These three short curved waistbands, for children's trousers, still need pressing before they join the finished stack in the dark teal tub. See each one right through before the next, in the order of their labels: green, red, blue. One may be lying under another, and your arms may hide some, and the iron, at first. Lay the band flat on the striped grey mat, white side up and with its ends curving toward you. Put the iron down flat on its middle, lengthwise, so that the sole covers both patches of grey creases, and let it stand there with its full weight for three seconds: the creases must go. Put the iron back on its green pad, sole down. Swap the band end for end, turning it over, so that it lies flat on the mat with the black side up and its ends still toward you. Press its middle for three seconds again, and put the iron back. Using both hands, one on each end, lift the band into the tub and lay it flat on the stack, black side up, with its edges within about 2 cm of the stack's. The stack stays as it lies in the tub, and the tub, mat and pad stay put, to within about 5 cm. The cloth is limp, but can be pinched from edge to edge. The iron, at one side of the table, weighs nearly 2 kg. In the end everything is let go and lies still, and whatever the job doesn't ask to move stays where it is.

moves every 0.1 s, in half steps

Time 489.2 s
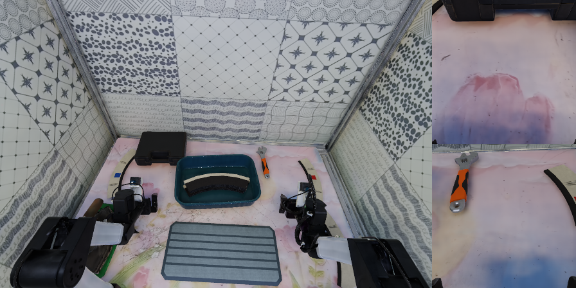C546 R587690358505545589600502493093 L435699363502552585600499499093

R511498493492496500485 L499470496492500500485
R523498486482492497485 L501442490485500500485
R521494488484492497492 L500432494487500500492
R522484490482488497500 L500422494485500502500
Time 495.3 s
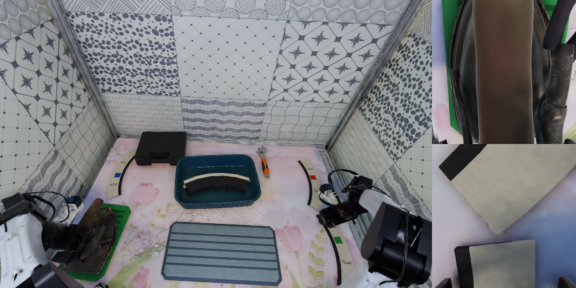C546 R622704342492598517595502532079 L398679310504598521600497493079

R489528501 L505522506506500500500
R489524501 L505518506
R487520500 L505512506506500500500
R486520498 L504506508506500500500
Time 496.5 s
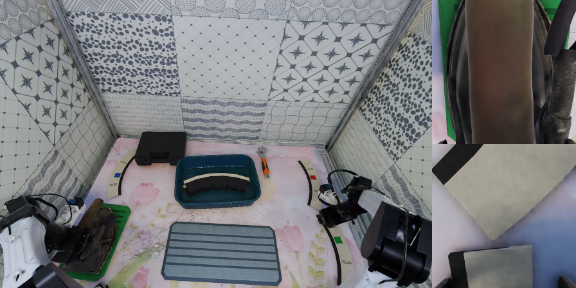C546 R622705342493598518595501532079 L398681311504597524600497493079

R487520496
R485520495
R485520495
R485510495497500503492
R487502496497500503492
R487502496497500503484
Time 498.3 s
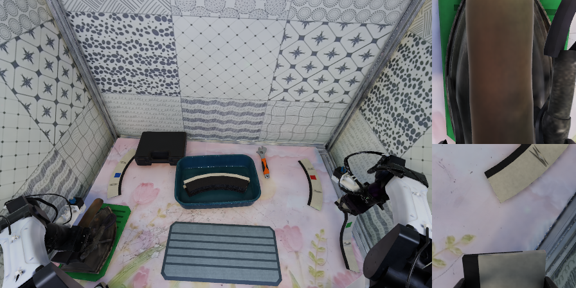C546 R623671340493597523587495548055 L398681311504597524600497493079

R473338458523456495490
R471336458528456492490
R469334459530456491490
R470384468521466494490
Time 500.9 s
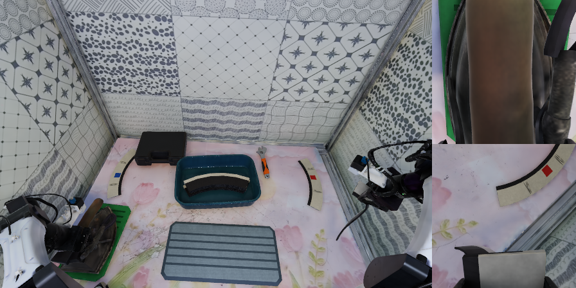C546 R620639332490592538569479569055 L398681311504597524600497493079

R417498465505468497490
R406494464507462498490
R405498462507460498490
R407502462506460500490
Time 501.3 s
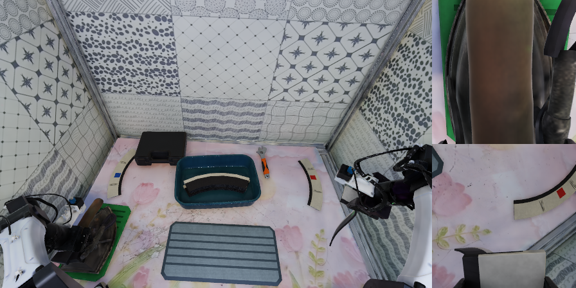C546 R605638326485591539555475580055 L398681311504597524600497493079

R408506461504460501490
R408506461504462501490
R408506459504462501490
R406506458504462501490
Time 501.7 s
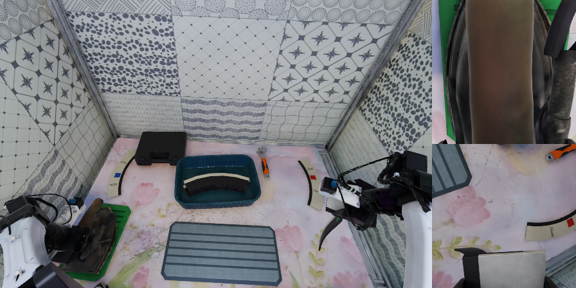C546 R592638320478590538538471588055 L398681311504597524600497493079

R409506457502464501490
R411508457502464501490
R413510458502466501490
R416512459500468500490
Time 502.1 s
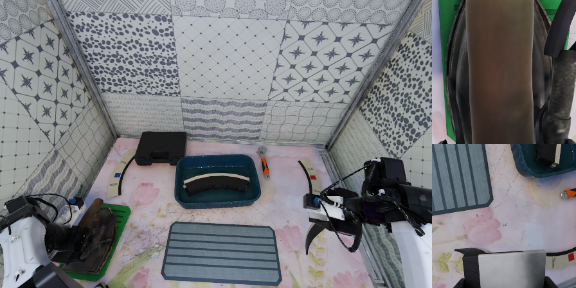C546 R577638313470589536517468593055 L398681311504597524600497493079

R420510462501470498490
R425510466501474496490
R429510467503476497490
R474526481501488496490
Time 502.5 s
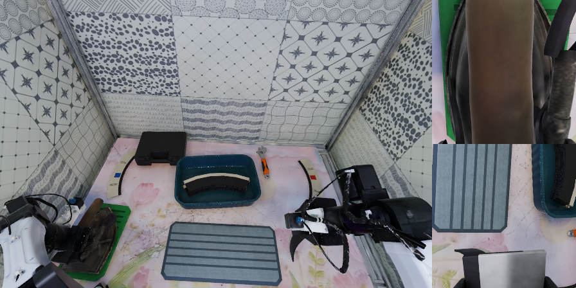C546 R563638306463588530497467594055 L398681311504597524600497493079

R520540496
R506540506501508496490
R462530507
R422518507
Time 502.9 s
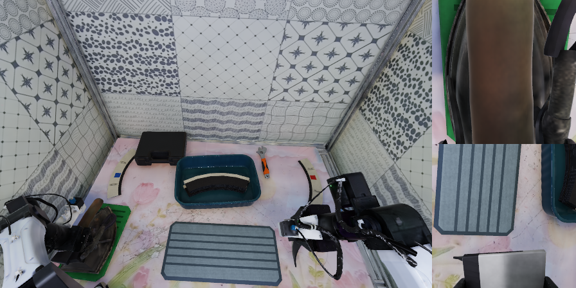C546 R560643305463589528494468594055 L398681311504597524600497493079

R418514514504506499490
R423514524503516499490
R424516529503520499490
R421518530503520499490
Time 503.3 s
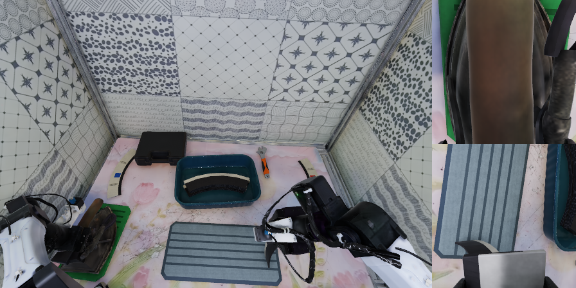C546 R545645304463589526490468594055 L398681311504597524600497493079

R421516530504520499490
R420518527504520499490
R420518529506518500490
R425528531504514499490
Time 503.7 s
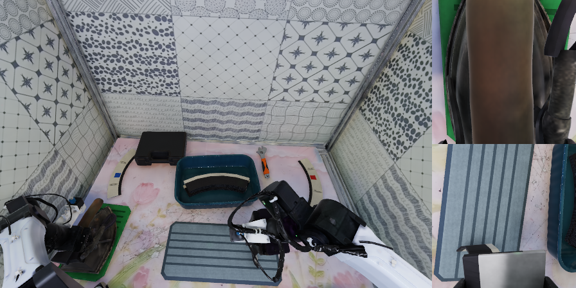C546 R532649305465591525491471595055 L398681311504597524600497493079

R431538533503508499490
R434544530501504496490
R433552525497500495490
R433558519495498494490
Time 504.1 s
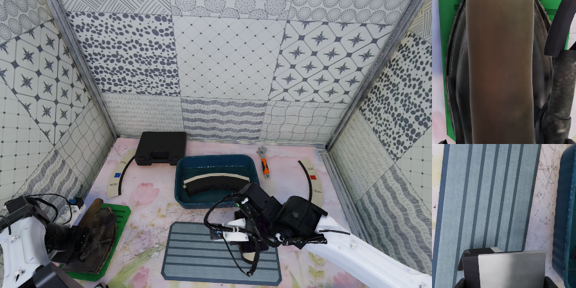C546 R524656307468592522490474596055 L398681311504597524600497493079

R435558520495496494490
R434558515495494496490
R435558513495492496490
R434560511494492498490
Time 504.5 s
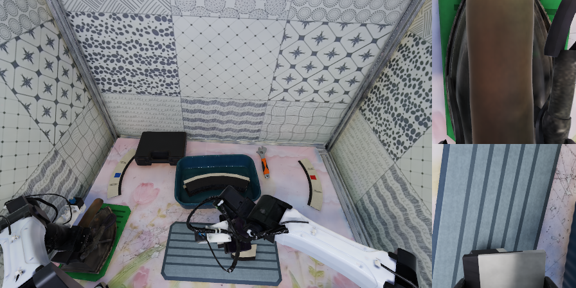C546 R514668309473595514484481597055 L398681311504597524600497493079

R434560511492492498490
R432558510492490498490
R432558510492490498490
R435562507492488498490
